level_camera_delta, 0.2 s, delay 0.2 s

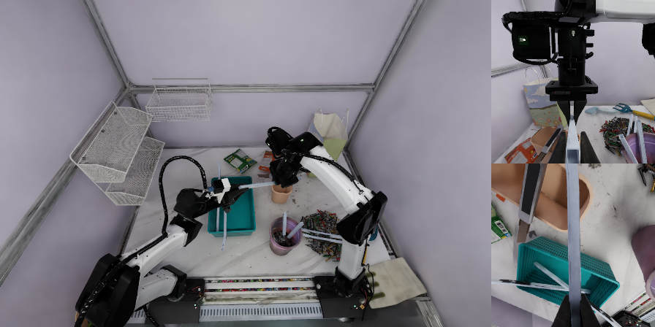R 121 639 446, -14 98 16, 39 21 -90, 9. L -7 566 375, 92 -17 35, 38 22 -90, 9. Camera 877, 0 76 65, 100 0 0

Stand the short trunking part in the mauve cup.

R537511518511469496498 L500506479479498513498
